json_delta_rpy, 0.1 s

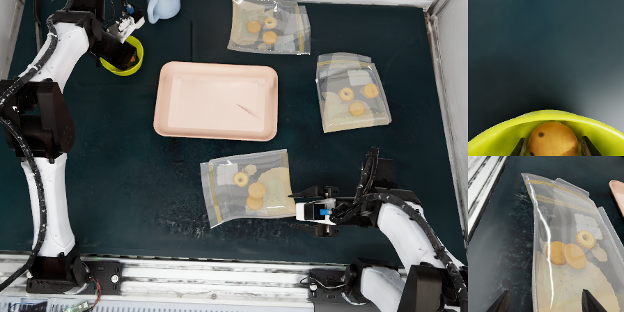R 151 -168 73, 8 87 -48, 98 3 21, 56. L 554 254 25, 31 -25 -92, -57 -82 3, 43. Camera -23 -38 918, 33 1 -94, 3 -100 0

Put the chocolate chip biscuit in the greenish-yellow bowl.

{"left": {"grip": 0.53}}
